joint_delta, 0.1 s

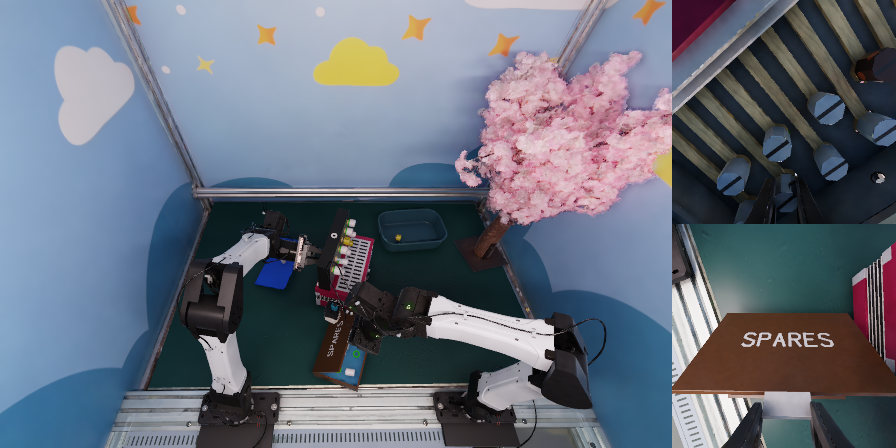R joints 66 83 68 -50 -2 -6, 136 9 155, 13 38 -92, 95 -32 0, 35. L joints -9 108 75 -37 81 -72, 343 79 198, -11 -98 -15, 77 -17 61, 15. Camera -131 65 903, 65 -1 -76, -1 -100 1

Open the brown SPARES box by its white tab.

R506564598515499512495 L500500500500500500493
